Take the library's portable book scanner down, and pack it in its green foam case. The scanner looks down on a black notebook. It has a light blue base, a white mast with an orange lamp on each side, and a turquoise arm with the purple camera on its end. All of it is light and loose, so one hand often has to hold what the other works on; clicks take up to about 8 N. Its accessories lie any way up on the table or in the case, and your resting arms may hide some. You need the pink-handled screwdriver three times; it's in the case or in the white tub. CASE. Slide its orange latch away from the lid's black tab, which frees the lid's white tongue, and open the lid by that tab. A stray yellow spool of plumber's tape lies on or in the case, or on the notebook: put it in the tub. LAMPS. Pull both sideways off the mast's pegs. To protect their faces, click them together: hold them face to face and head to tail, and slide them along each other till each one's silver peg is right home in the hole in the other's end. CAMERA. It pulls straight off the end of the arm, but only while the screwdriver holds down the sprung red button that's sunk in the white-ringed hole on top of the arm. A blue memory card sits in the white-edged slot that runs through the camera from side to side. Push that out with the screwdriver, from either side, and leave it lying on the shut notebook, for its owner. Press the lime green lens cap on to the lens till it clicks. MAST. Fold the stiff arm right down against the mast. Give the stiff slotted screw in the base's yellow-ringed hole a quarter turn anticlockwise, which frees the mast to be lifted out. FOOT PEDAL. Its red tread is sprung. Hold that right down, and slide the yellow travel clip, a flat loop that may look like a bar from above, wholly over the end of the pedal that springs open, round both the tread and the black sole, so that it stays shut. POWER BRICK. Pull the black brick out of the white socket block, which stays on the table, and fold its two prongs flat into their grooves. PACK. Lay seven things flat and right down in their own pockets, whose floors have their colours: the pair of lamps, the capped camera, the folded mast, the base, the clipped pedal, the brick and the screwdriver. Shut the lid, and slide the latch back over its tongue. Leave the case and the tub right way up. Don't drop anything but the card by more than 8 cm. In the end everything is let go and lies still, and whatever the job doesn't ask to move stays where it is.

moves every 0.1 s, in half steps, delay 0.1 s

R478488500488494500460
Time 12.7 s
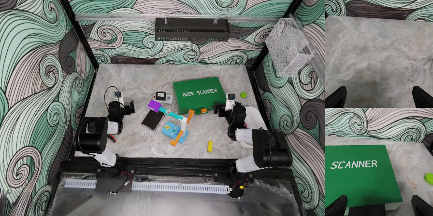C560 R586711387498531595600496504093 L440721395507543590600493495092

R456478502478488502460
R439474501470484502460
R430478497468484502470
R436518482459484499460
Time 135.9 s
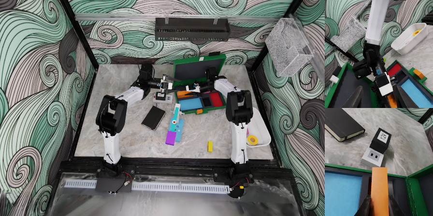C560 R533721410414550509487461591024 L521680392599509493488567427045

R499516496
R499522496
R499526496
R501528494
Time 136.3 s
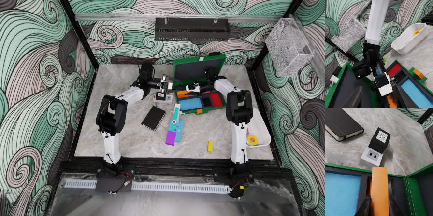C560 R533721411414550510487460591024 L521680392599509493488567427045

R500528492
R500528490495500497490
R500530490495500495490
R500530488495500495490
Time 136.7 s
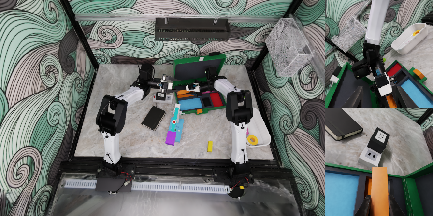C560 R532721411414549510487458590024 L521680392599509493488567427045

R500528488493500495490
R500524490495500497490
R499516494
R499514494
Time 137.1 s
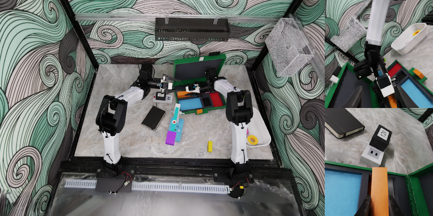C560 R533723410414551510487460591024 L521680392599509493488567427045

R497508496
R498506498
R498504498
R498504500
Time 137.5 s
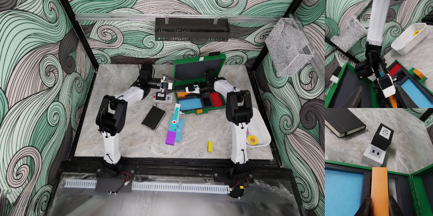C560 R533724410415551510487461591024 L521680392599509493488567427045

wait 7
R509504496
R517504495
R522504490
R528504487
R522502486
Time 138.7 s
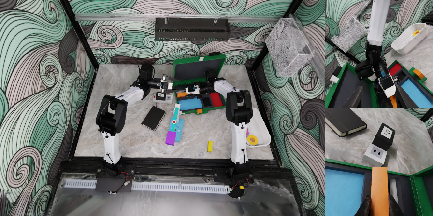C560 R533725409415551509485460590024 L521680392599509493489567427045

R519496492
R519500490496504499490
R517504491494504499490
R513508492485504495490
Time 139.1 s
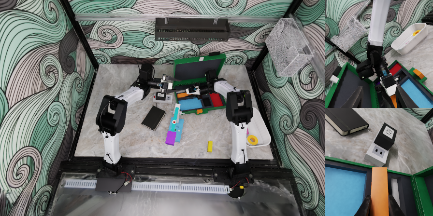C560 R533725409414550509485458590024 L521680392599509493489567427045

R507510495476504490490
R506512499469506485490
R509520502465506484490
R506524497462508483490
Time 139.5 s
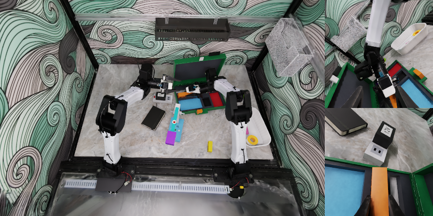C560 R534725411416553507485464592024 L521680392599509493489567427045

R501524494459508479490
R499520492461508479490
R500520490470506483490
R505520483475504488490
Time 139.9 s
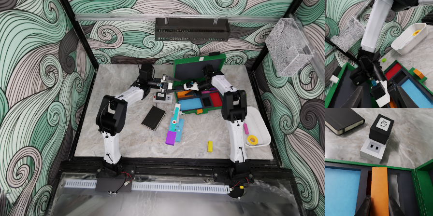C560 R533726413420559502484476596024 L521680392599509493489567427045

R508522480480504490490
R509522484482504491490
R508520486486504492490
R508520488486504492490
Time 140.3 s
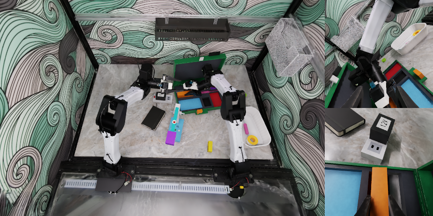C560 R533726412421561500484479597024 L521680392599509493489567427045

R506520491489504494490
R506520491491502494490
R507520493493502495490
R507518493493500495490
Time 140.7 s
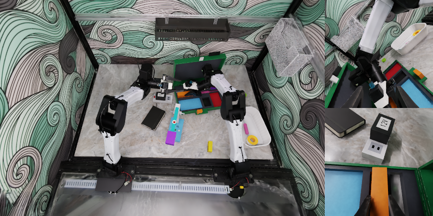C560 R533726412421561499485482597024 L521680392599509493489567427045

R505518493495500495490
R505518493495500495490
R505518493
R505516493
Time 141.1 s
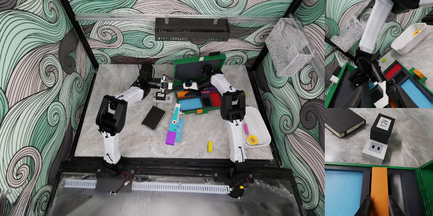C560 R533726412421561499485483597024 L521680392599509493489567427045

R505516493
R505516493
R505516493
R505516495
R505516495
R505516495
R505516495
R505514495
R505514495
R507506495506500501490
R509496496516500507490
R507484497524498510490
R504472501529498513490
R498446500532496518490
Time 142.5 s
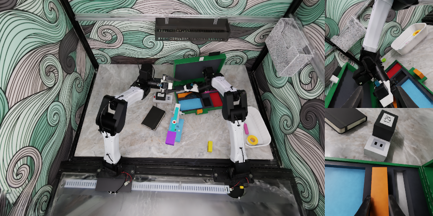C560 R534728411420559502486477596024 L521680392599509493489567427045

R498438500535496522490
R498440502526496520490
R498440502518496519490
R496442501511494516490
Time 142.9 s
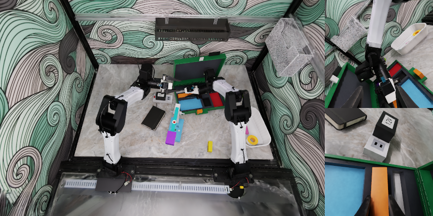C560 R534728410419557509486466593024 L521680392599509493489567427045

R496442501511494516490
R494442501511494516490
R496442501511494516490
R494444499509494515490
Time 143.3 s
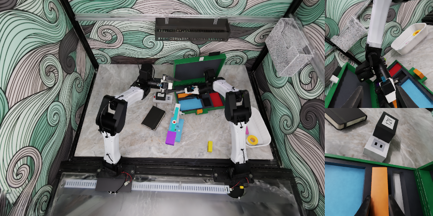C560 R534728410418557509486465592024 L521680392599509493489567427045

R492444500509496515490
R492444500507496515490
R492448500507496515490
R490454502507496513490
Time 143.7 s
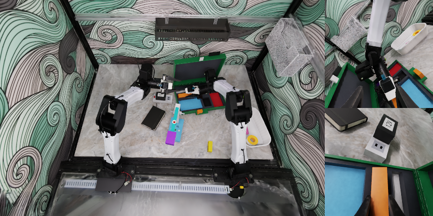C560 R534726410417556509486464592024 L521680392599509493489567427045

R489466506508496509490
R490478510509498506490
R495486515511500502490
R497488519510500500490
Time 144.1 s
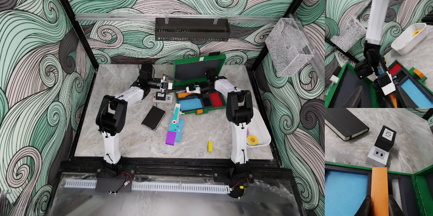C560 R534723408415552507486465593024 L521680392599509493489567427045

R499490516510500500490
R499492514508500500490
R500496512506502499490
R500496508
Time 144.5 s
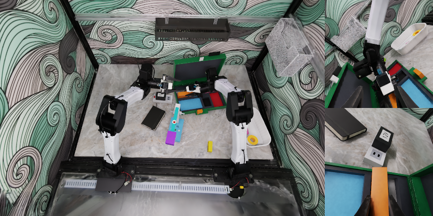C560 R533722409414551508486462592024 L521680392599509493489567427045

R501498504
hold
hold
hold
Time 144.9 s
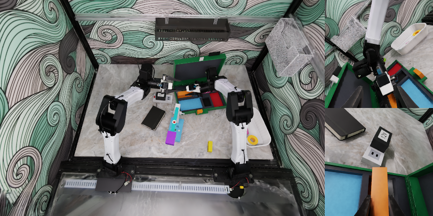C560 R533721410414551509486461591024 L521680392599509493489567427045

hold
hold
R502504500
R502506500
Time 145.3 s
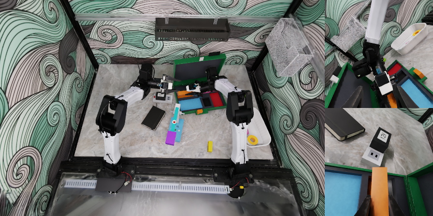C560 R533721410414551509487461591024 L521680392599509493489567427045

R502506500
R497508496500498498490
R492508491
R492508491
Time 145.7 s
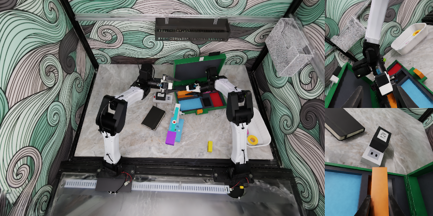C560 R533721410415551510487461591024 L521680392599509493489567427045

R493512493
R492518491
R492524491
R494530489
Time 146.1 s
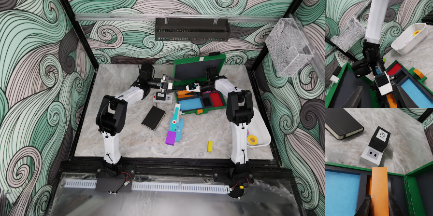C560 R533721411415551510487460591024 L521680392599509493489567427045

R494528489
R494526489
R492524489
R494524489
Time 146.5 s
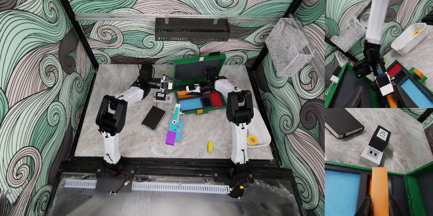C560 R533722411415551511487459590024 L521680392599509493489567427045

R494524489
R493524487
R494522489
R494518491
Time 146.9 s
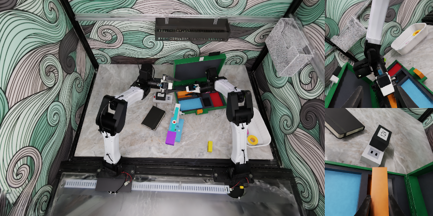C560 R533722410415551510487460590024 L521680392599509493489567427045

R495514495
R500512498
R502512498
R502510500
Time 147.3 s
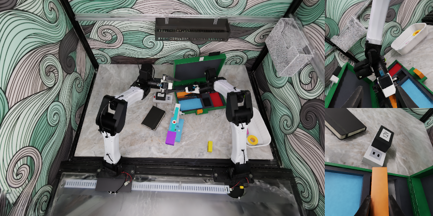C560 R532723409415551509486460591024 L521680392599509493489567427045

R502510500
R502510500
R500510500
R500508500
R500504500
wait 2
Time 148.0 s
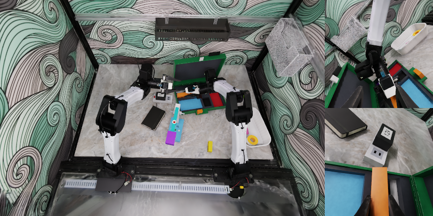C560 R532724409415551509486461591024 L521680392599509493489567427045

hold
R510498498
R520500496
R525500491
R526500485
R522496488
R518496488
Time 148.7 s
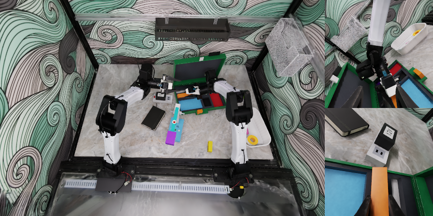C560 R533725409414551508485459590024 L521680392599509493489567427045

R517498491
R517502491
R511506492487504494490
R507510493478504490490
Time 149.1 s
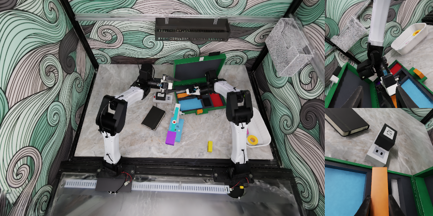C560 R533725409414550509485458590024 L521680392599509493489567427045

R506512497471504485490
R506516499465506484490
R506518499464506480490
R499514494464506480490
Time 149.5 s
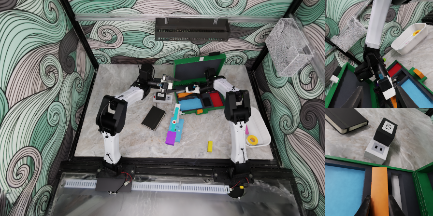C560 R534727410417555505484468593024 L521680392599509493489567427045

R495510495465506478490
R497506493475506484490
R500504492482504489490
R504502491489504494490
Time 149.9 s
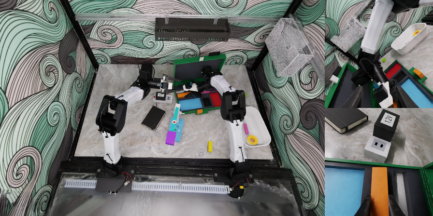C560 R533728411421562499483480597024 L521680392599509493489567427045

R503500495491504496490
R503502495493502495490
R503500495493502495490
R503502495495502497490
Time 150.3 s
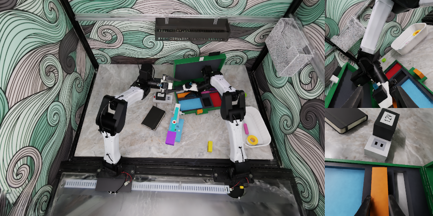C560 R533728411422563499484482597024 L521680392599509493489567427045

R501502496
hold
hold
hold
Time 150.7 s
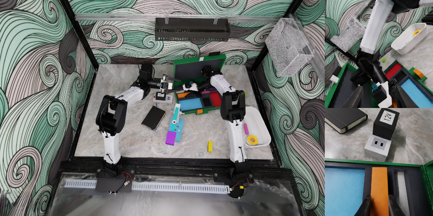C560 R533728411423563498485484597024 L521680392599509493489567427045

hold
hold
hold
hold
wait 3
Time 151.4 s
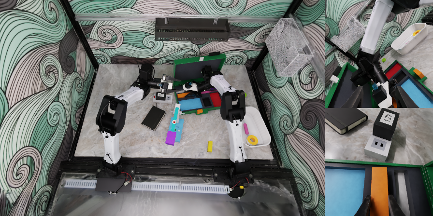C560 R533728411422563498485484598024 L521680392599509493489567427045

hold
R502502498500500498514
R502502498498500498514
R528480499498500498511
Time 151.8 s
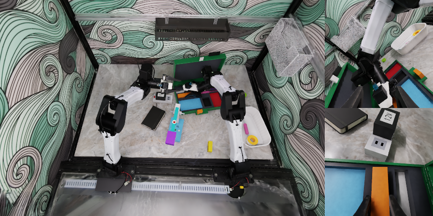C560 R533729411422563498485484598031 L521680392599509493489567427045

R553458502
R562438495493510497500
R558424485487518498500
R541422470481528497500
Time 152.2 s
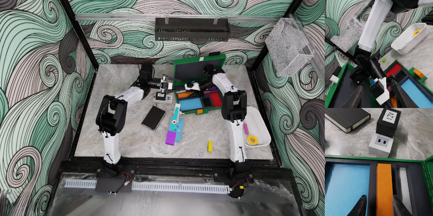C560 R538726409425566496486489598037 L521680392599509493489567427045

R518406466483534497500
R520404468485540495500
R528412476487544494500
R541428478486546492500
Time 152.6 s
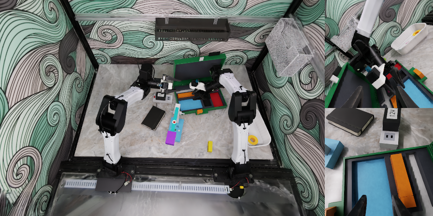C560 R544718400429570498502505600037 L521680392599509493489567427045

R553440478486548492500
R563446476486548490500
R576446480488550490500
R556454496497536494500
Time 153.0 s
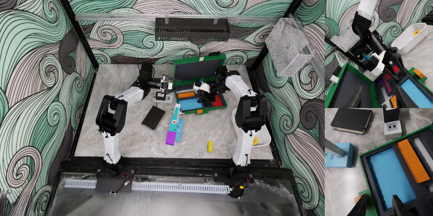C560 R551712391436576502523517596037 L521680392599509493489567427045

R555460492497534494500
R560466485497534493500
R556470485497530494500
R565464486501532494500
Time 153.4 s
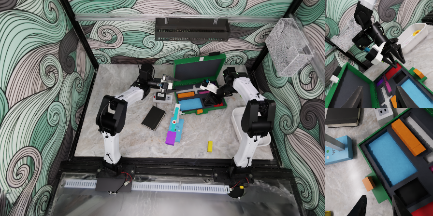C560 R560710386442581506540522589037 L521680392599509493489567427045

R572464484500534492500
R566470484501530494500
R568470483500532492500
R571476479500532490500
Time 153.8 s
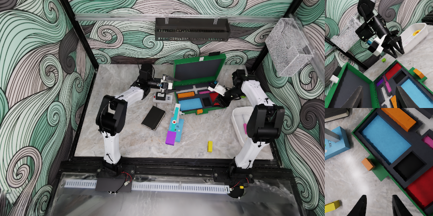C560 R571708381449585511555523581037 L521680392599509493489567427045

R567478479500530492500
R571480479500532490505
R576482480502534489505
R570484481502532489500
